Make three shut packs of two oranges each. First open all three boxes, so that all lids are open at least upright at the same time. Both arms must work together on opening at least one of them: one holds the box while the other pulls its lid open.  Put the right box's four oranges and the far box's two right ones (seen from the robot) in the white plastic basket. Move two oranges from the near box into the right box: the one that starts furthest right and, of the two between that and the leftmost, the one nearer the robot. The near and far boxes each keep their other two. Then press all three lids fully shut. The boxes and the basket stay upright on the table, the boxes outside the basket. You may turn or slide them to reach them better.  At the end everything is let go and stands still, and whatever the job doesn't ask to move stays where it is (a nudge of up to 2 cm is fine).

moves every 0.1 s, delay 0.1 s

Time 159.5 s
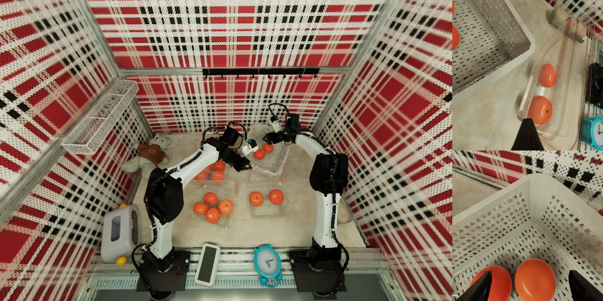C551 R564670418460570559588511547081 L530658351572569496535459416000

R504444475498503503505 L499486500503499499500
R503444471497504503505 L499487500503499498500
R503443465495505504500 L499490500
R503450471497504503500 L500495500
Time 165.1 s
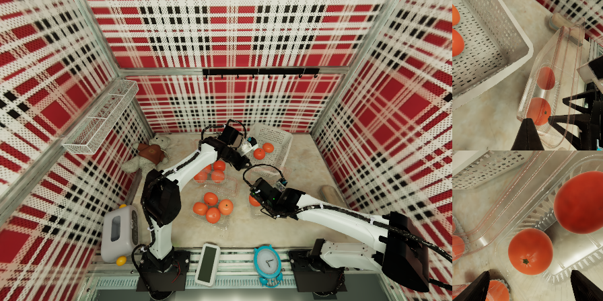C551 R542677325495586550571538441085 L530654351573568499535461415000

R508496503504502496500
R508495503504502496500
R509496502504502495500
R509496502504501495500
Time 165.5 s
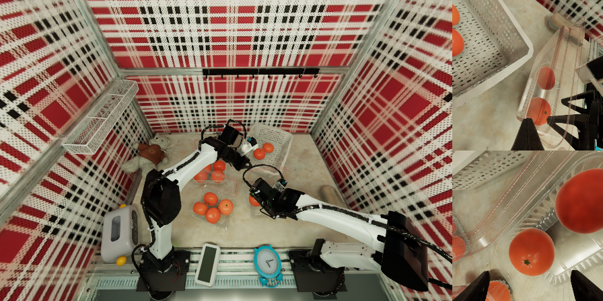C551 R541677325495586551570539441085 L530654351573568499535461415000

R508496501503501496500
R507497500502501497500
R505497499
R503498499
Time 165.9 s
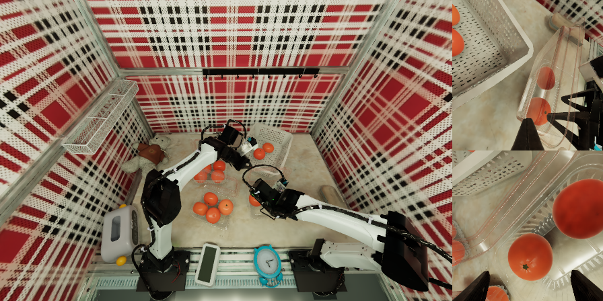C551 R543677326499585553571539441085 L530654351573568499535461415000

R502498499
hold
hold
hold
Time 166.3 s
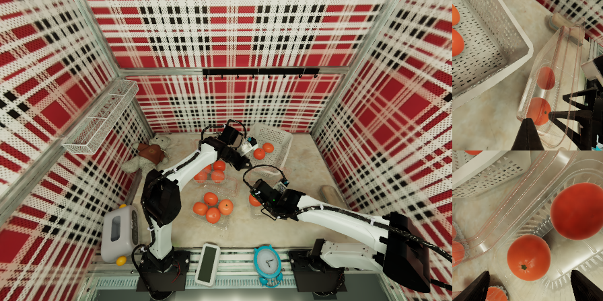C551 R544676326499584554571538441085 L530654351573568499535461415000

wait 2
R495513502
R492526505
R489533508
R486534510
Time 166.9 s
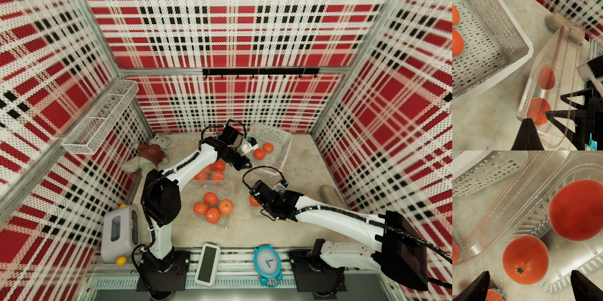C551 R544683326501585552572536440085 L530654351573568499535461415000

R484524511501499503500
R484518511502499504500
R485516510502500503500
R487518509
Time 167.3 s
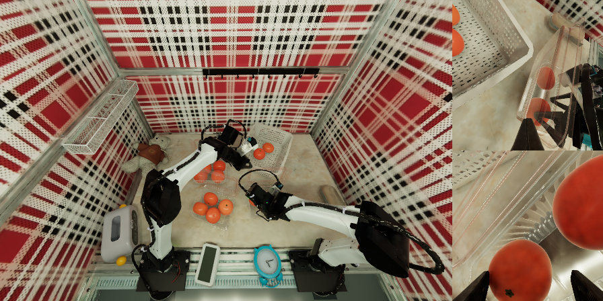C551 R541689328500585553571537441085 L530654351573568499535461415000

R490515506500500502494
R493511504500499501494
R495507502500499501487
R495505502500499501487
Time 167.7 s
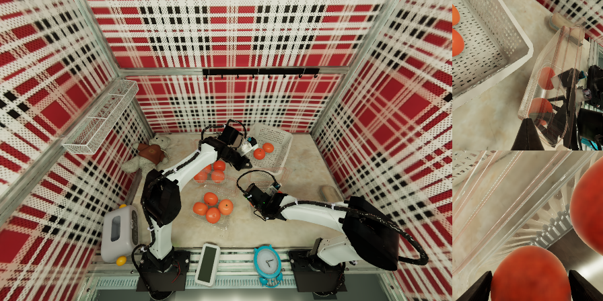C551 R539692329500584554571538441078 L530654351573568499535461415000

R496505501500499501487
R497505501499499501487
R498501499499500500487
R500497498499500500487
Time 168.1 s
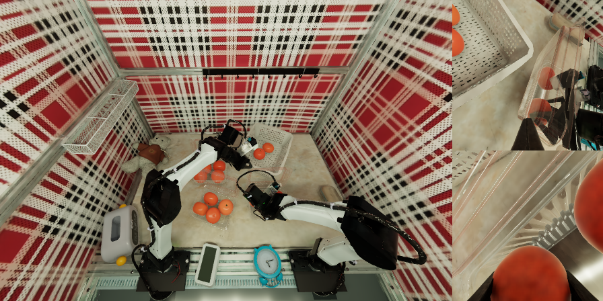C551 R539693330499584554571538441065 L530654351573568499535461415000

R505481494499500500494
R510465490499499500494
R516444485499500501494
R518429483500500501504
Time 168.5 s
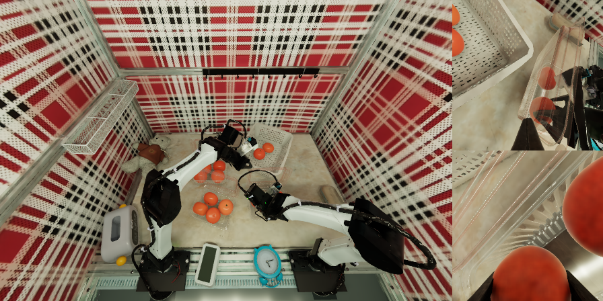C551 R541688328500584554571538441065 L530654351573568499535461415000

R514447487
R512474489497499498500
R510497490496500496500
R507501493496500496500
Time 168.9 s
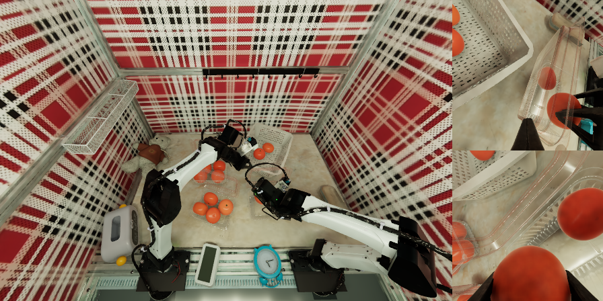C551 R544673326497583556570541442065 L530654351573568499535461415000

R503499496
R502498497
R499497499
R498496500
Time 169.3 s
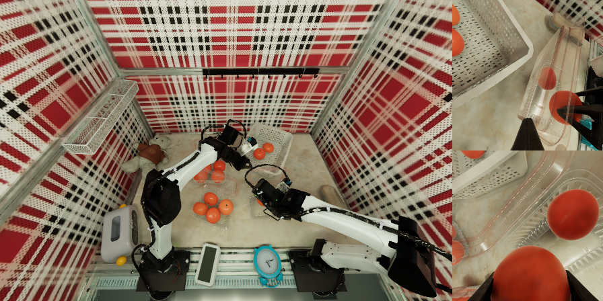C551 R546674324501585553571537440065 L530654351573568499535461415000

R497495501
R497497501
R498498501
hold
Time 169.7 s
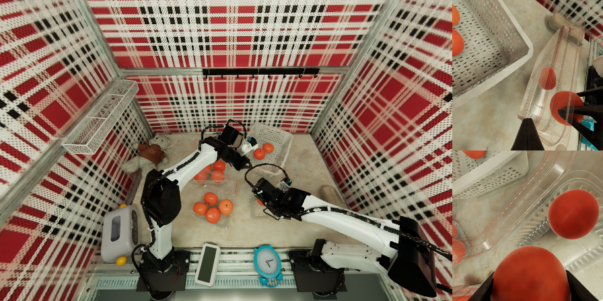C551 R545673324500585553571537441065 L530654351573568499535461415000

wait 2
R505478491501502499500
R510456481502504496500
R516436478503505494500
R526429481504508491500
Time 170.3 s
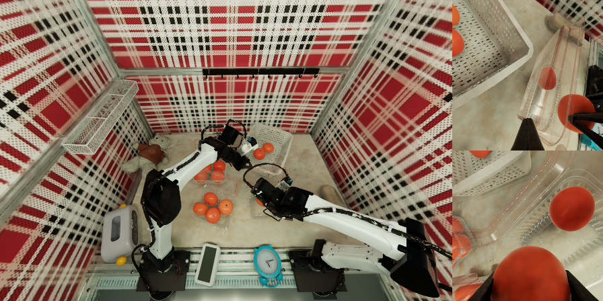C551 R543665321499585553571538441065 L530654351573568499535461415000

R537432489501508489500
R541436495498506489500
R540440508496502490500
R538445518494499491500
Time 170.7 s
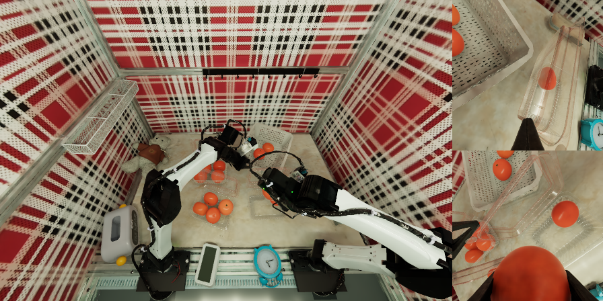C551 R547639320501582557567542439065 L530654351573568499535461415000

R531456532492494493500
R523464539490489496500
R513481541490486499500
R505493539490483501500
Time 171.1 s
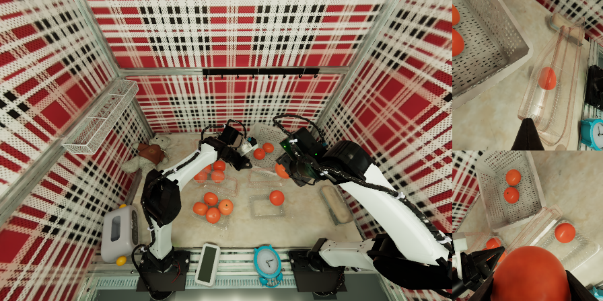C551 R557620333502584555565540436065 L530654351573568499535461415000

R499502536490482503500
R496502526493485503500
R494507527494486505500
R494512529495486506500
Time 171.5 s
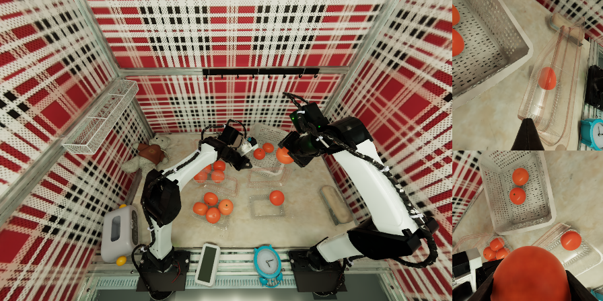C551 R559619346494587548570538439065 L530654351573568499535461415000

R493515538495486508500
R495513533497489507500
R491516534498488508500
R489518533499488510500
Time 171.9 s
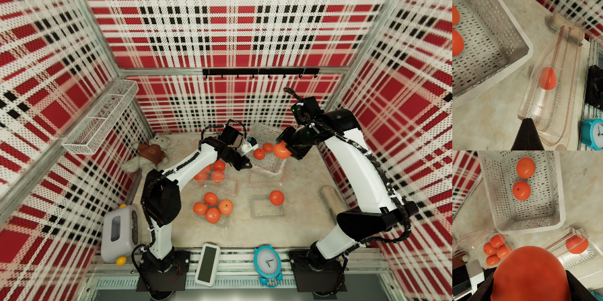C551 R559624355485590541573538442065 L530654351573568499535461415000

R489521538500488511500
R491518533500490509500
R490522531501490508500
R488526530501490509500
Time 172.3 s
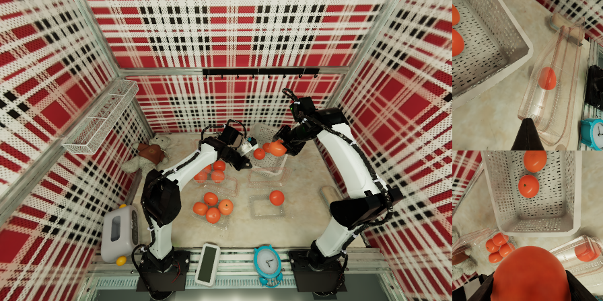C551 R557631364475590535574541446065 L530654351573568499535461415000

R489531532501490509500
R492530527500492507500
R491535525500493506500
R490537523501494506500
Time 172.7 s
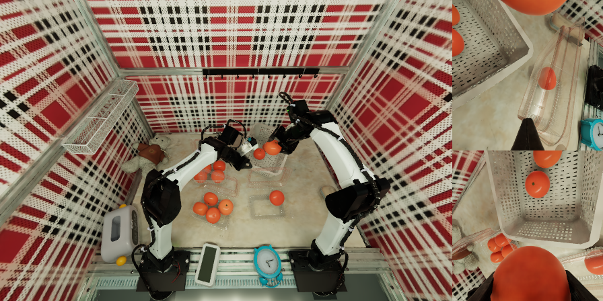C551 R554639371467589532574545450065 L530654351573568499535461415000

R490541525502494506500
R492534523502495505500
R493536523503495505500
R492537521503495505500
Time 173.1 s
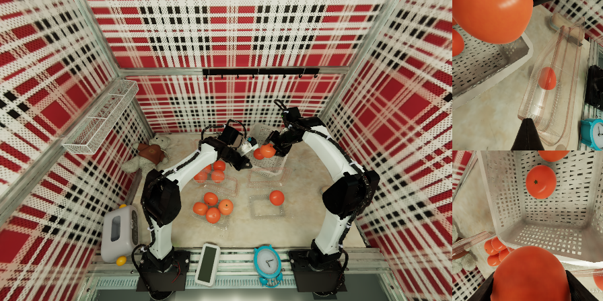C551 R552650375463588529574547452065 L530654351573568499535461415000

R491543520502495505500
R493537518502496505500
R493539516502496505500
R492540515503496505500
